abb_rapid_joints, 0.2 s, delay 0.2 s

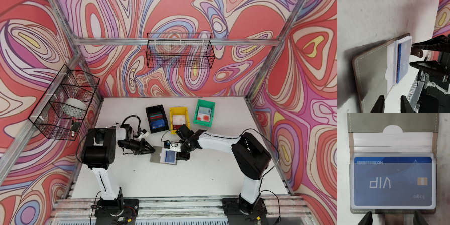R joints 44 108 67 -31 -15 -37, 259 6 25, 5 41 -91, 99 -13 -1, 46. L joints -2 110 55 -43 61 8, 277 150 44, -8 -87 -49, -3 -49 87, 16. Camera -130 61 878, 64 -1 -77, -1 -100 0
T_ROB_R: MoveAbsJ [43.8,108.4,67.1,-31.3,-15.2,-36.9], vmax, fine, tool0;
T_ROB_R: g_MoveTo 46.3;
T_ROB_L: MoveAbsJ [-2.2,109.9,54.9,-42.6,60.7,8.0], vmax, fine, tool0;
T_ROB_L: g_MoveTo 15.9;

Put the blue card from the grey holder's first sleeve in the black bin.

T_ROB_R: MoveAbsJ [43.8,108.5,66.8,-31.4,-15.3,-37.0], vmax, fine, tool0;
T_ROB_R: g_MoveTo 47.5;
T_ROB_L: MoveAbsJ [-3.4,113.2,57.5,-45.6,64.4,11.8], vmax, fine, tool0;
T_ROB_L: g_MoveTo 15.0;
